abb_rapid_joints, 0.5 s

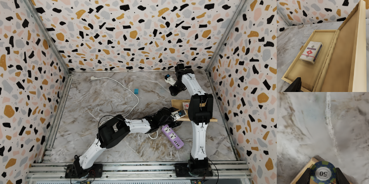R joints 4 133 117 -66 -4 -31, 485 -256 69, 14 8 -99, 59 -81 2, 40. L joints -62 134 87 25 2 18, 299 -259 84, 40 -83 -38, -91 -32 -26, 72. Camera -122 -4 964, 57 0 -82, -1 -100 -1
T_ROB_R: MoveAbsJ [3.7,132.6,117.0,-65.8,-3.9,-31.4], vmax, fine, tool0;
T_ROB_R: g_MoveTo 40.2;
T_ROB_L: MoveAbsJ [-61.8,133.7,86.8,24.6,2.5,17.8], vmax, fine, tool0;
T_ROB_L: g_MoveTo 71.7;

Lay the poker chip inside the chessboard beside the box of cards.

T_ROB_R: MoveAbsJ [-4.5,125.2,108.2,-65.8,-9.3,-53.1], vmax, fine, tool0;
T_ROB_R: g_MoveTo 35.4;
T_ROB_L: g_MoveTo 71.8;
